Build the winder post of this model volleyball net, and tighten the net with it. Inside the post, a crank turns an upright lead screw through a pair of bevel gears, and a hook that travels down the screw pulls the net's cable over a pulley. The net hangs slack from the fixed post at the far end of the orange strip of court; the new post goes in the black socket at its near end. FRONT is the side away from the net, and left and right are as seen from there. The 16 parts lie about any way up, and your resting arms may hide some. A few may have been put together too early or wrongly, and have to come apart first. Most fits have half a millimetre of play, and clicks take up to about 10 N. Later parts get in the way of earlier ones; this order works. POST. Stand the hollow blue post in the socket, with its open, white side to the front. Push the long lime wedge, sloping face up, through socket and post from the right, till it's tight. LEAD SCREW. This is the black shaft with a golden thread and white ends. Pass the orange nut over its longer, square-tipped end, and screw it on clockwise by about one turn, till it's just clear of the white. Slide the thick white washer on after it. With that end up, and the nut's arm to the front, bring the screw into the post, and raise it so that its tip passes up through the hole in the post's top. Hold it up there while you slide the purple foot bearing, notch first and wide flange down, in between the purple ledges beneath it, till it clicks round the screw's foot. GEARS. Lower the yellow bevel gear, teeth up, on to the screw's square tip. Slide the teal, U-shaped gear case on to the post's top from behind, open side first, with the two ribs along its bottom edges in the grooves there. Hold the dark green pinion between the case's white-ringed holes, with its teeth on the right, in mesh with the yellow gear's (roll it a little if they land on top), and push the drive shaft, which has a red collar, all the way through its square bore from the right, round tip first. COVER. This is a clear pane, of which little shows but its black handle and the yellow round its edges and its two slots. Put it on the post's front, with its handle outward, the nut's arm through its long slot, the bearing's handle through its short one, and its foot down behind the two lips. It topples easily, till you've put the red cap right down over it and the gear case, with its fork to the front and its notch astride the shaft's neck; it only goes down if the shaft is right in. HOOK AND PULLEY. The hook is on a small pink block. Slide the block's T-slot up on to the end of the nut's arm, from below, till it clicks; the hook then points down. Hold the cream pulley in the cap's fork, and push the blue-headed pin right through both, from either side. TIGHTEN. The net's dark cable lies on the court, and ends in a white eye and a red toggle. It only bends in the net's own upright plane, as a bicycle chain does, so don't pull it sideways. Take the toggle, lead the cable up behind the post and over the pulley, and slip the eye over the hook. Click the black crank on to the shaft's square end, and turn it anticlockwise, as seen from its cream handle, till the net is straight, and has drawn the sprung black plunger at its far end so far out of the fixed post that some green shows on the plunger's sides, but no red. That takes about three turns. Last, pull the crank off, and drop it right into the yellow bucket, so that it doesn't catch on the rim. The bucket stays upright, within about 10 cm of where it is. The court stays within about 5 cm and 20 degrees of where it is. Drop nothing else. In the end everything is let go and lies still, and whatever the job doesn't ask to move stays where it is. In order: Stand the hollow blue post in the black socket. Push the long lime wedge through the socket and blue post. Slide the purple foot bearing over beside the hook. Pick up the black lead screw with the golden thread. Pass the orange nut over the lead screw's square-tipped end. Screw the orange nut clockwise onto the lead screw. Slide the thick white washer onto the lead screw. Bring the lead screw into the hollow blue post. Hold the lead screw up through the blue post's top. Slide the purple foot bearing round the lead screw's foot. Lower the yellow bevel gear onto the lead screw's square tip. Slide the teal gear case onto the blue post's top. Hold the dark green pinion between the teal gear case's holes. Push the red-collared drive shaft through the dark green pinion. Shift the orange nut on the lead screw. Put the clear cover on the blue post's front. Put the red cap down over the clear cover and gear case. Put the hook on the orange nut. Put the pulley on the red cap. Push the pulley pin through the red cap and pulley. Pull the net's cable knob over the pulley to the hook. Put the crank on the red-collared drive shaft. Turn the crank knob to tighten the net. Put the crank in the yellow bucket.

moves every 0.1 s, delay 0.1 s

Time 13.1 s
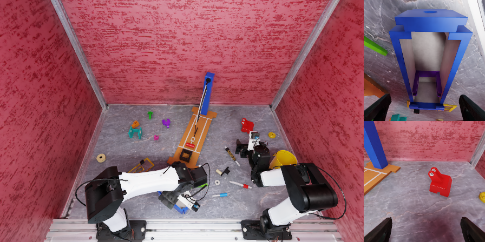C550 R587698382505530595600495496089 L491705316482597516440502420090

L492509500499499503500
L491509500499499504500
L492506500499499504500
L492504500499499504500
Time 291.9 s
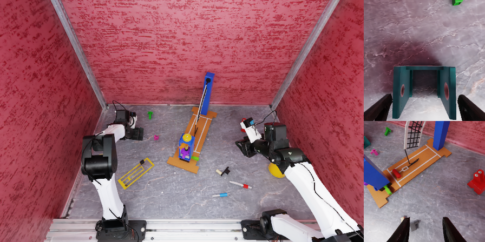C550 R566667361465566566588498548041 L432715402506587549599499489086

L500502503
hold
hold
hold
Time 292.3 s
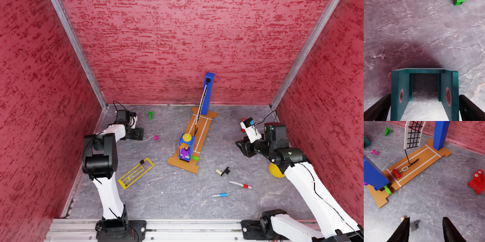C550 R566667361465566566588498548041 L432716403506587549599499489086

L500499501500499501460
L500499500500499501460
L500499500500499500460
L500500499500500500460
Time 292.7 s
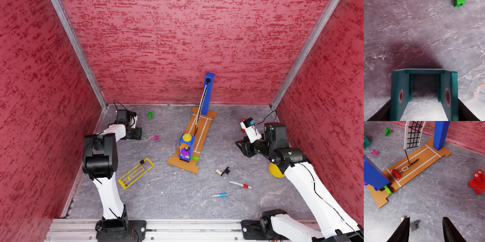C550 R566667361465566566588498548041 L433716403505587549600499490064

L499500500500500500460
L499500499500500500460
L499500500
L500500500
L500500500
hold
L500491499
L500483499
L511467497
